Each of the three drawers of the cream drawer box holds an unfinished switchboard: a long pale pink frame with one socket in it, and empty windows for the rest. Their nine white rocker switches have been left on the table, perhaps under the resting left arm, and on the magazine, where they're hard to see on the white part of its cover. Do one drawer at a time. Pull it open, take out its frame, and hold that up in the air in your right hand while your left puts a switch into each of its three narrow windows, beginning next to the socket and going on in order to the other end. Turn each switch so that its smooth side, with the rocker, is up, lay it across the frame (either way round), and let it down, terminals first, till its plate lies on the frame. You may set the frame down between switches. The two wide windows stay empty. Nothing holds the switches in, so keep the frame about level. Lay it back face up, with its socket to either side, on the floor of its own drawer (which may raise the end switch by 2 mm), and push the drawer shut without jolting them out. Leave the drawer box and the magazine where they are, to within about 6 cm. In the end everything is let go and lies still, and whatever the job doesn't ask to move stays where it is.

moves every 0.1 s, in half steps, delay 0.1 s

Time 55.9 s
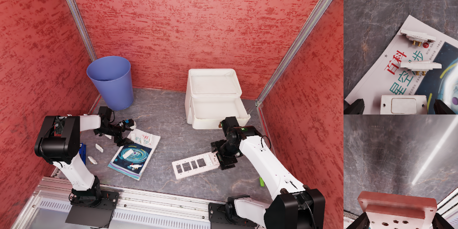C551 R556677326484599505527510404069 L450696367570570514520500402079

L503516492
L503514490
L503512492
L502508496
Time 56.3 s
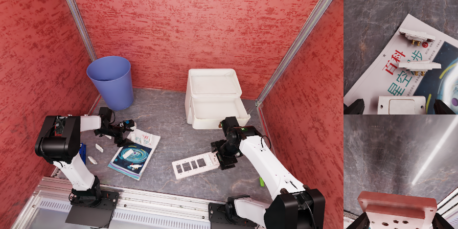C551 R556677326484599505527510404069 L451697366570570514520499402079

L498506500
L498504500
hold
hold
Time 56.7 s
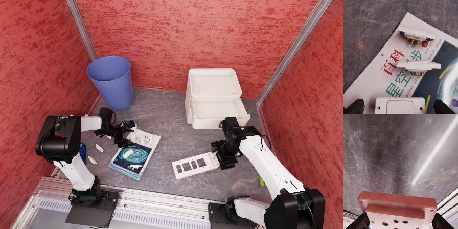C551 R556677326484599505527510404069 L451698366569571514521499402079

hold
hold
hold
L500498500500500500460
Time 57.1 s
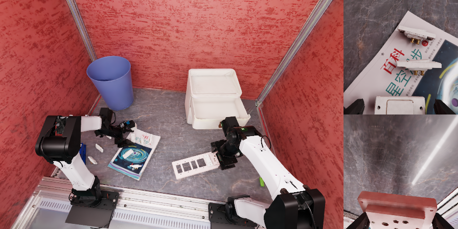C551 R556677326484599505527510404069 L451698366569571514521499402079

L500498500500500500460
L500498500500500500460
L500498500500500500460
L500498500500500500460
